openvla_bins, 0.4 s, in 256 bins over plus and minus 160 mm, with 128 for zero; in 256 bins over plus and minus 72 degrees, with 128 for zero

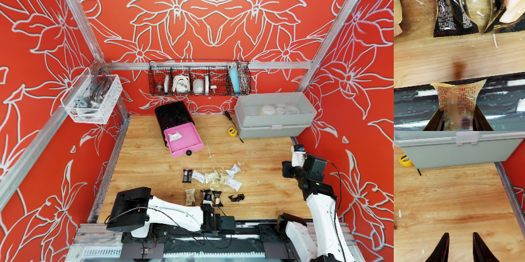R 433 157 795, 8 -18 98, 100 7 -7, 31. L 38 415 738, 3 47 88, 99 10 -8, 30. Camera 874, -1 -64 -77

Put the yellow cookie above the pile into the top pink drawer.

128 128 128 128 128 128 83 128 127 127 128 128 128 79
